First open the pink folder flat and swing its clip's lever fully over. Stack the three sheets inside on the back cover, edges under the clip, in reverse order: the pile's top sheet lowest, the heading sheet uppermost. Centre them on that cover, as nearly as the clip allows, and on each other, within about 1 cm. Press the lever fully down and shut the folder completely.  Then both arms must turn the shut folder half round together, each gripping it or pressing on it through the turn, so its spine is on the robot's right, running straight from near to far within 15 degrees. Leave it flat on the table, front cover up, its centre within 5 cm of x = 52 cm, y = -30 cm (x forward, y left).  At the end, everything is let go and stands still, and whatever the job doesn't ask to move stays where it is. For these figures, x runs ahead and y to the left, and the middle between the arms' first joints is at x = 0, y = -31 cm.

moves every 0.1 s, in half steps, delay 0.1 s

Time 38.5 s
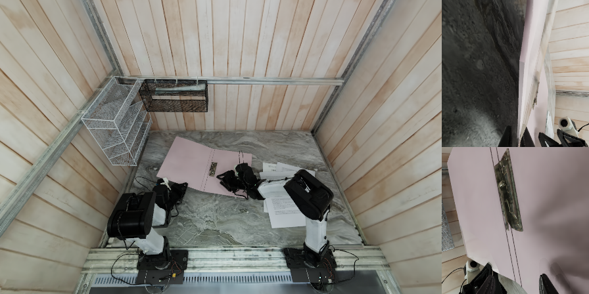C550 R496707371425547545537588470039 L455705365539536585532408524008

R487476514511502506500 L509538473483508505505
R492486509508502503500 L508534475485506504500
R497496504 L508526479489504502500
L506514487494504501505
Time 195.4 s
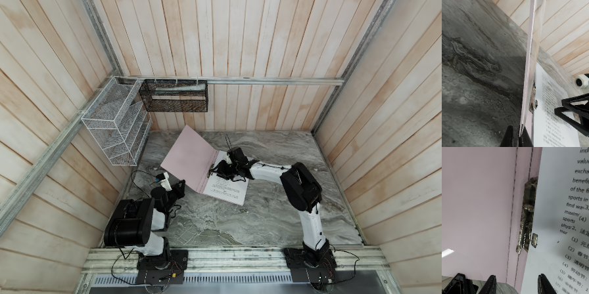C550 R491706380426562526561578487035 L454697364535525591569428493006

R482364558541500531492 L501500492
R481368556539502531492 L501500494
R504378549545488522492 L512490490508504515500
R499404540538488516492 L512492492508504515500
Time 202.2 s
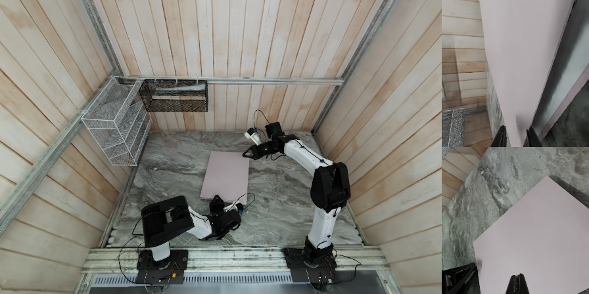C550 R527680388420558514552557564000 L499711345499539592513591461018

R503510505 L507514495493506503500
R504512503 L506506499
R504512503 L504500501
R504512501 L504498501
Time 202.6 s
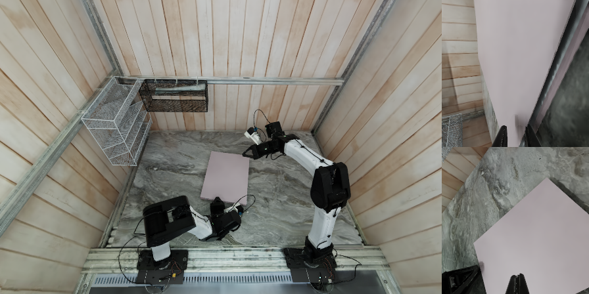C550 R527679388420558514552556564000 L499714344501543590509590457017

R502512500 L502496502
R502512500 L502498486
R502512500 L503498472
R502508500 L502498466
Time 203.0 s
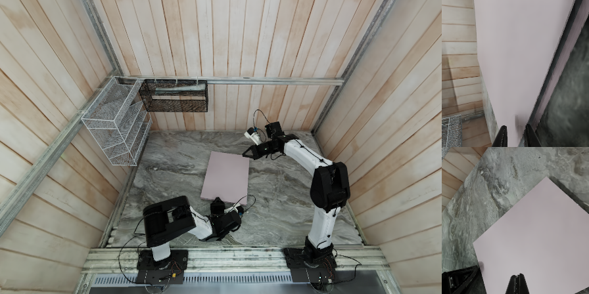C550 R527680388420559514552556564000 L500714342502543590508590457017

L493494479504494499500
L484492485504490499500
L482492487504490499500
L485492483504492499500
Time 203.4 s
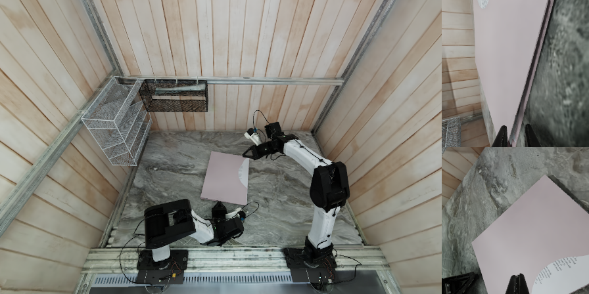C550 R527681388421559514553556563000 L501715338504544590508589456017

L485490483504492499500
L485488483506492499500
L486488486507492497500
L486488489507492497500
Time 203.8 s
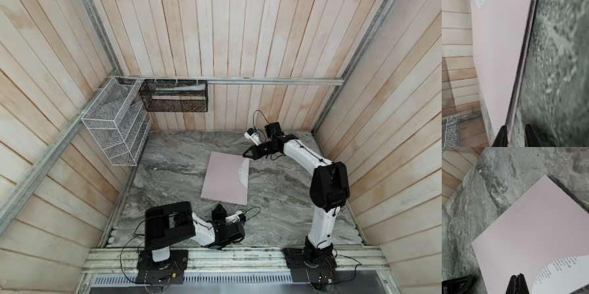C550 R527681388421559514553556563000 L501716335503545589508589455016

L485488495506492499500
L486486502506492499500
L485486504506494499500
L487486504506494499500
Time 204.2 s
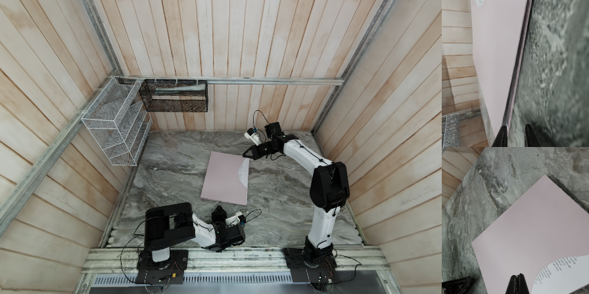C550 R527681388421559514553556563000 L501716333503545589509589455016

L487486504506494499500
L488488502506496499500
L491492503
L494496501
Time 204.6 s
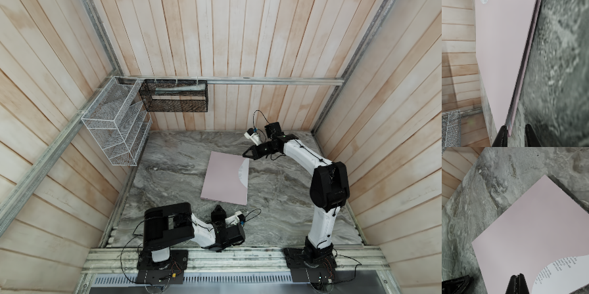C550 R527681388421559514553556563000 L501714334501542591510590458016

L494502499
L494504499
L496502499
hold
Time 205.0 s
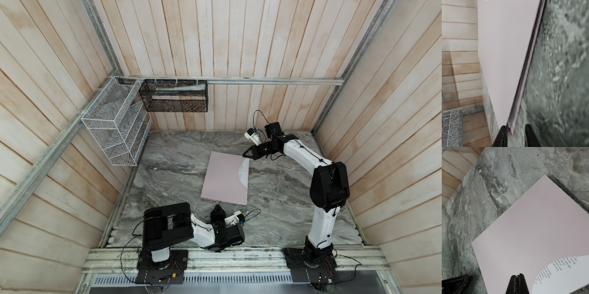C550 R527681388421559514553556563000 L499714334501542591509590459016

hold
hold
hold
hold
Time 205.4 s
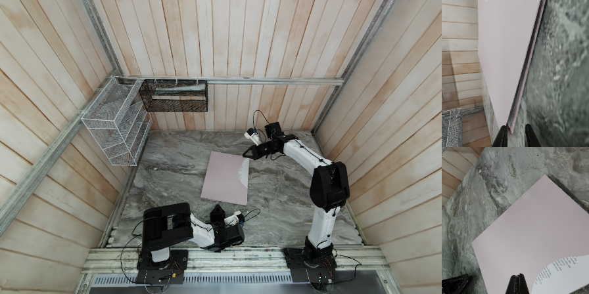C550 R527681388421559514553556563000 L500714334501541591510590459016

hold
hold
R496504510505496497500 L500496498497488491483
R493508519510492491500 L499492496495476479483
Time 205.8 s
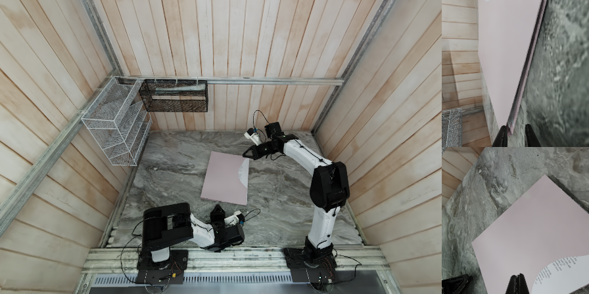C550 R527681388421559514553556563000 L500714334501542591511590459010

R491512529514490488500 L501486496493466470495
R490516535518488487500 L495486495493460466500
R489518531518486487500 L485492491491458470500
R485520528519484485500 L477500490490458472500
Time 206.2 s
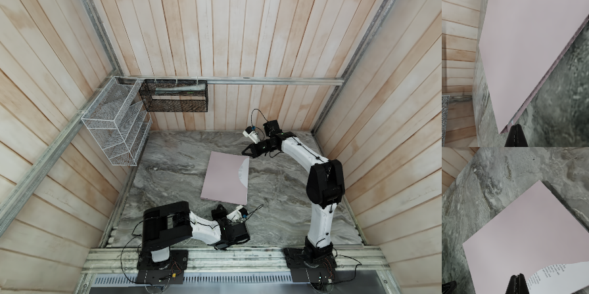C550 R527682393422561515553550569000 L503709335495543590533586461000

R485520528521482485500 L474504487488458474500
R486520526521482485500 L474506487486458473500
R486520526519484485500 L474506487484456473500
R487520528519484485500 L476506488485456471500
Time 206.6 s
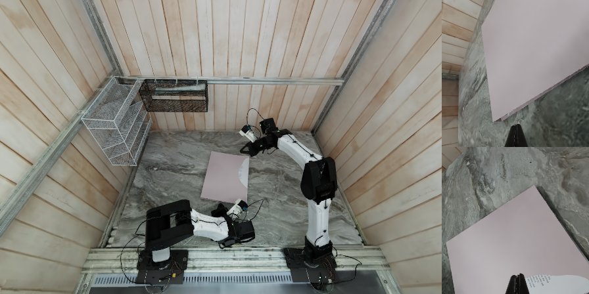C550 R525685398425565515550540577000 L503706335487547587556576467000

R485520528519484485500 L473506489484454473500
R487522526519484485500 L471506489484454473500
R488524524519484485500 L471504489484456473500
R488524524519482485500 L469504489484456473500
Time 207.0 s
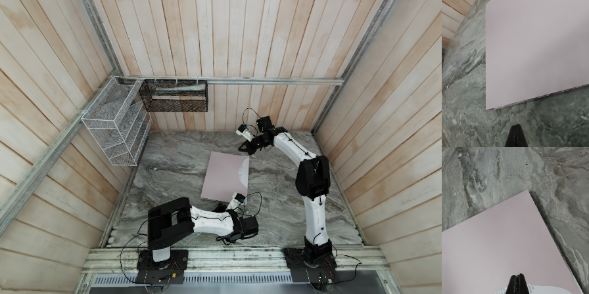C550 R524687403428567516547530583000 L503703335480554582575562478000

R486524526519482485500 L471504489482456475500
R486524526519482485500 L473498489482456473500
R486526524519484485500 L475496492483456471500
R488528522519484485500 L473496491485456471500
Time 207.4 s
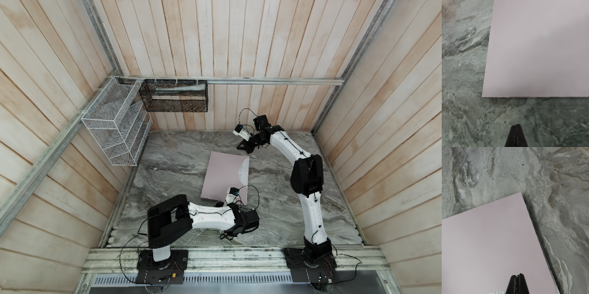C550 R522690408431570518542519589000 L501701336474561575588547492000

R488528522519484485500 L473496491485456469500
R487528526519484485500 L475494492485456467500
R487528526519484485500 L477496494483456467500
R486528524519484485500 L477500494483456467500
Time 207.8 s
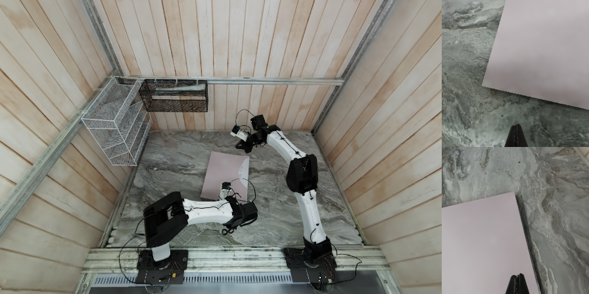C550 R521693413434572520536508593000 L498700338471569567595530510000

R488530520517484483500 L481504495483458467500
R488530520517484483500 L481508493483458467500
R488532520519484485500 L485510493483458467500
R488534520517484485500 L489514494484458465500
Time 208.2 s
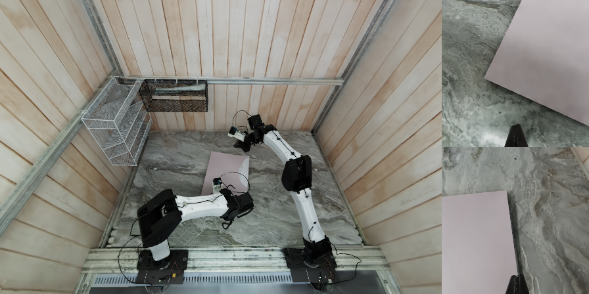C550 R520697417437574522530497595000 L495700341471576558595514529000

R490536521519484485500 L493516493484458463500
R488534522519484485500 L495516493486460461500
R491536519519484485500 L495520491486460461500
R488534520521484485500 L494524489484460463500
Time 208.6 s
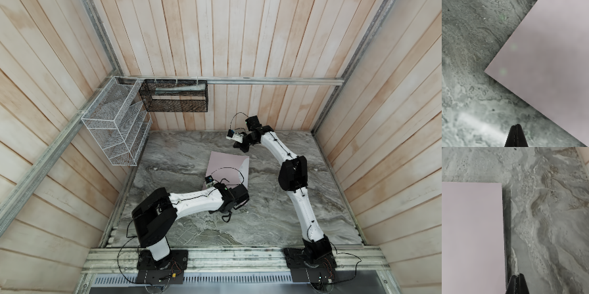C550 R519702420440576524522487597000 L493700343476583550588497548000

R489536518521484485500 L496526487482460462500
R488534520523484486500 L498526488482460462500
R488532524525484486500 L500526488484460463500
R488532524525484486500 L500526486484460463500
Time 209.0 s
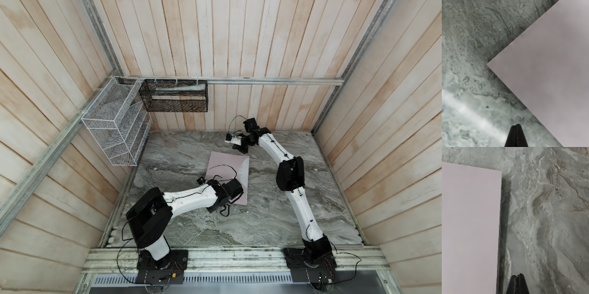C550 R519707422443579525514479597000 L491702344483589543575483564000

R488534520525484486500 L502526486484460461500
R491536519525484486500 L504524487484460461500
R491536515520488491500 L506522487485460459500
R492534509513492494500 L510522488485460459500
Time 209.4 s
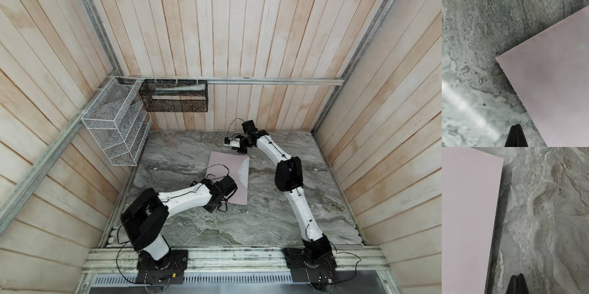C550 R519712425446579528505470595000 L489705345491592537556474578000

R492522509511496498500 L510526488485472469500
R492510509508498499500 L510526488487484480500
R490506509506498499500 L510526488490492488500
R491504507506500499500 L506528487489496494500
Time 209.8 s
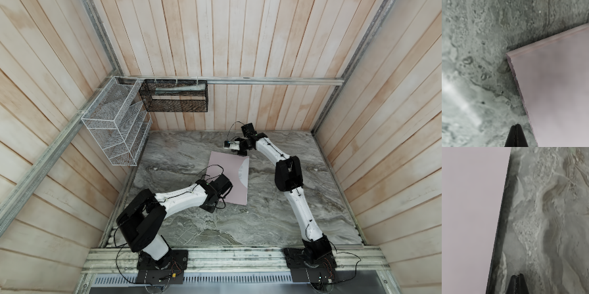C550 R519716425447580529503467594000 L489708345498594534541469586000

R493506505 L504526487490498496500
R493512505 L502528486488500498500
R494518501 L499534484488500500500
R491512503 L499532484488500500500
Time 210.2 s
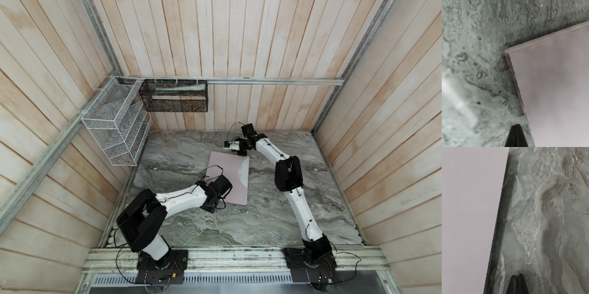C550 R519717426447579530503466594000 L490709345500593536539467586000

R491508503 L497528483488500502500
R491504503 L499522484488500502500
R491504503 L499520484488502502500
R492506501 L499520484488502502500
